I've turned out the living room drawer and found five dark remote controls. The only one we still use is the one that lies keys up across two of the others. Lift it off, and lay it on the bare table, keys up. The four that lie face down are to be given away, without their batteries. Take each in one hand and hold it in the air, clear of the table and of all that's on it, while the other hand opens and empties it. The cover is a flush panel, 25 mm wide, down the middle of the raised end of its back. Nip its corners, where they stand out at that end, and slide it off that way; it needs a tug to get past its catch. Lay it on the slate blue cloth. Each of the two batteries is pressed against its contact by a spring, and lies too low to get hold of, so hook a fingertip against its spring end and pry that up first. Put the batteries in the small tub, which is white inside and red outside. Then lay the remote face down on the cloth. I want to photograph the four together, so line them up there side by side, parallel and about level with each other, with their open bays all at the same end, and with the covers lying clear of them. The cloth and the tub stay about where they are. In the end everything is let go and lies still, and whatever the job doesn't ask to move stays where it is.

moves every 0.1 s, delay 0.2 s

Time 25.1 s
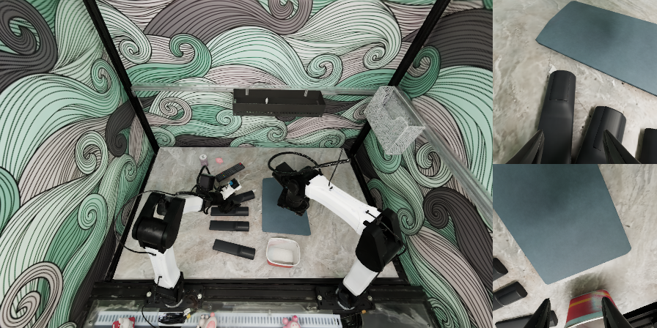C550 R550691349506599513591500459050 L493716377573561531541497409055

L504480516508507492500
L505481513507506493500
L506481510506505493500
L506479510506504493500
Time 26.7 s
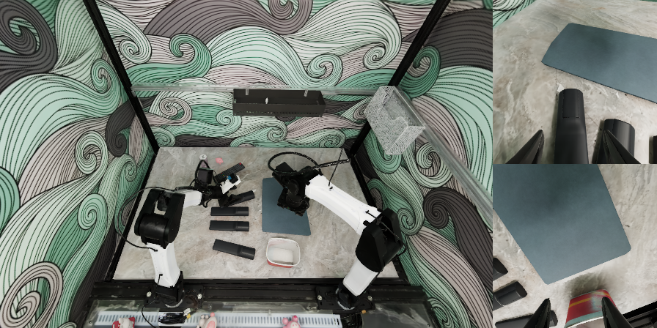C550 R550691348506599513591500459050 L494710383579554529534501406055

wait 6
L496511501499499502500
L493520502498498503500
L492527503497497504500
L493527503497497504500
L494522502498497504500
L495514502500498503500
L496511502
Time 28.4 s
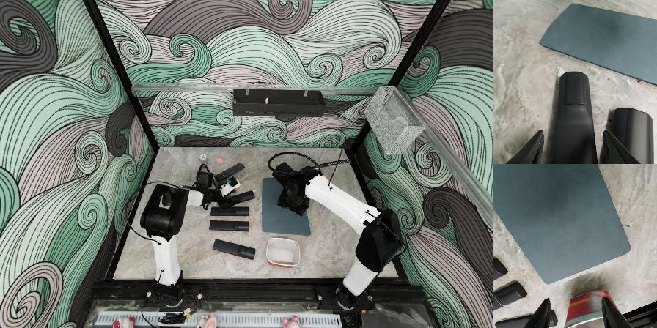C550 R550691348506599513591500459050 L492721384577557528536498407055

L497515499
L497513498
L497510497
L496507498
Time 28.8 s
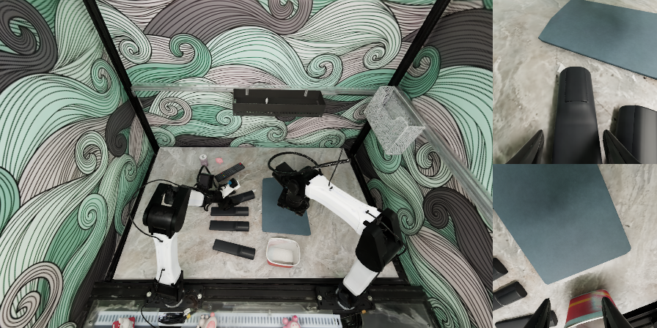C550 R550691348506599513591500459050 L492723384577557529536499407055

L497506498
L497506498
L497506497
L497506497
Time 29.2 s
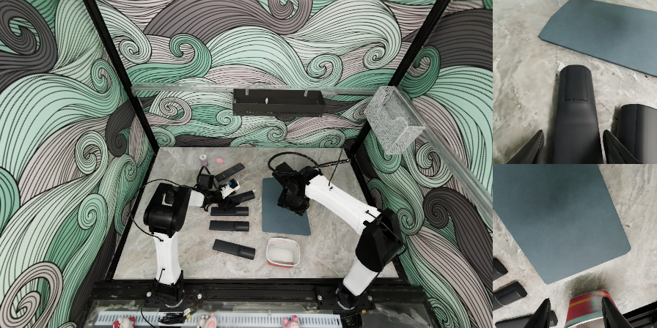C550 R550691348506599513591500459050 L492724384577557529536499407055

L498504498
L498504498
L499504498
L499503497
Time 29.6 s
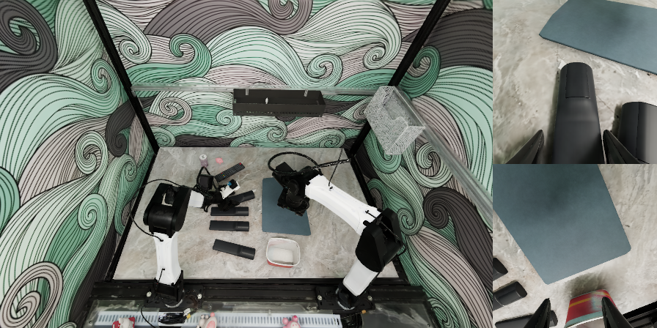C550 R550691348506599513591500459050 L492724384576557530537500407055

L499503497
L499503497
L500503497
L500503497
L500503497
L500503497
L500503498
L500502497
L500502498
L500502498
L500502498
L500503498498500500460
L500503498498500500460
L500501500500500500460
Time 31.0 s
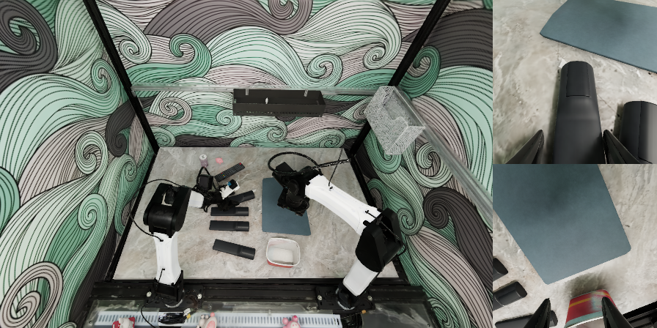C550 R550691348506599513591500459050 L491725383576558530537499407044

L500501500500500500460
L500501500500500500460
hold
hold
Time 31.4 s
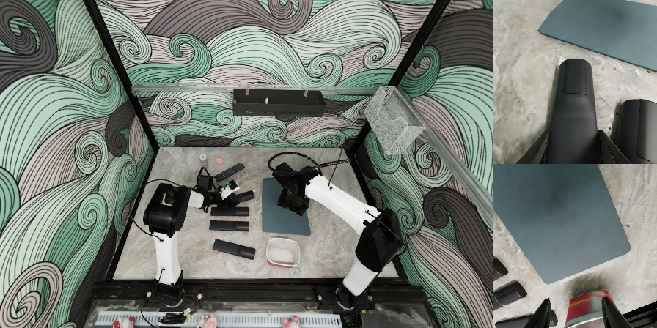C550 R550691348506599513591500459050 L491725383576558529537499407044

hold
L501494500
L500487500
L500477500
L500467501
L501455502
L501444506504500499490
L503435511507500498490
L505427515510500496490
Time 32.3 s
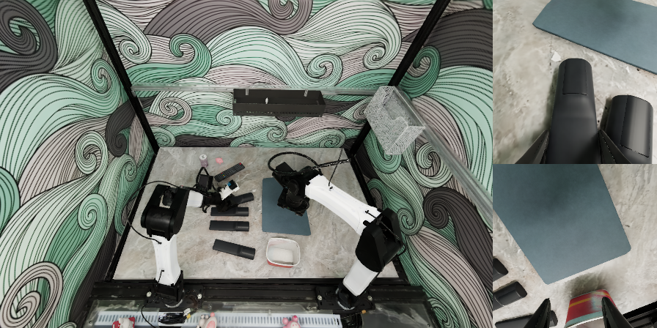C550 R550691348506599513591500459050 L490723379574563524538491408044

L512431505512497495490
L517438491512493495490
L518449487511492495490
R496501507501504499500 L522460483511490494490
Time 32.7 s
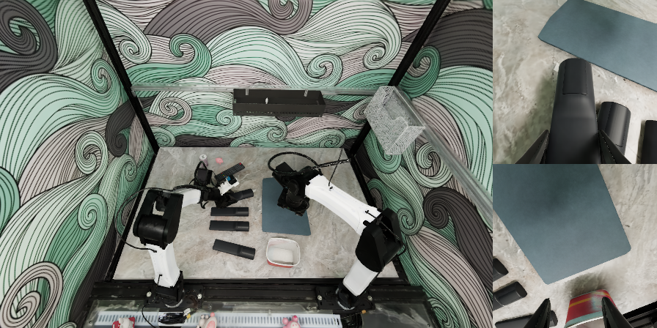C550 R550691348506599513591500459050 L490712377572564527541492409044

R493501514503508498500 L522465488513488493490
R491501518504510498500 L522468487514487493490
R490501520505513497500 L525463489516486491490
R489500521505514496500 L526459492518484490490
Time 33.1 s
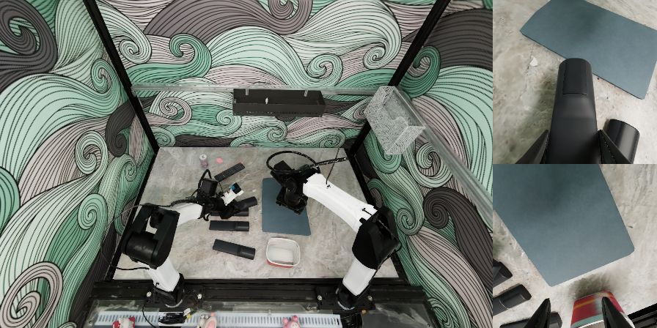C550 R548692352507599514589500455050 L495714362568567529547490412044

R489499521505515496500 L525458495519484489490
R491501520505515495500 L526458495518483489490
R493501519505516494500 L527458495518482488490
R493500518504515494500 L526457495518483487490
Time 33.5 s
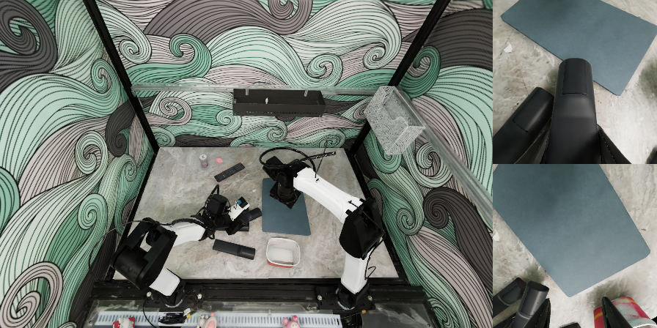C550 R543693359511598517583500444050 L500716350563568538556494417044

R492503506503511495500 L525457497517483486490
R493506494502507495500 L522456502516483485490
R495507486501504496500 L522455505515484484490
R495508487501503497500 L520455507514486483490
